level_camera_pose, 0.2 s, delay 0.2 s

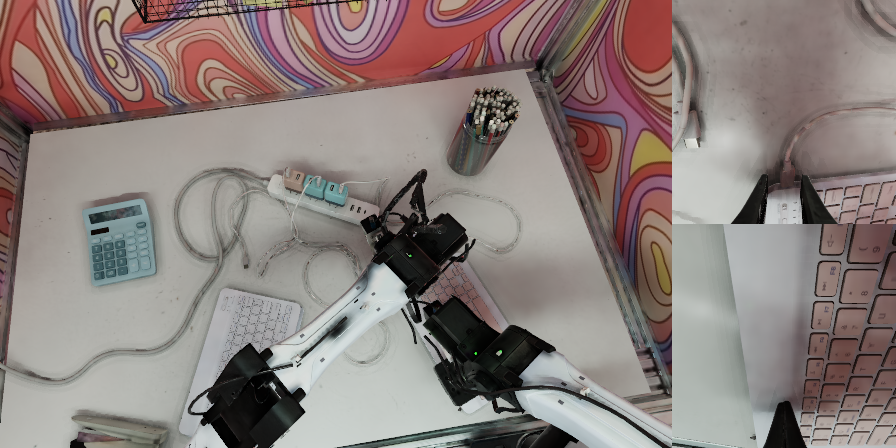R 205 771 20, 2 100 -2, 88 -1 47, 0. L 110 775 181, 7 98 17, 88 -14 45, 23. Camera 792, 0 94 35, 100 0 0
R551693255502600498588499547000 L527694295507598517588486545023

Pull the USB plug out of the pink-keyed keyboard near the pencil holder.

R553697253504600495589499547000 L528696296508598516588485545038
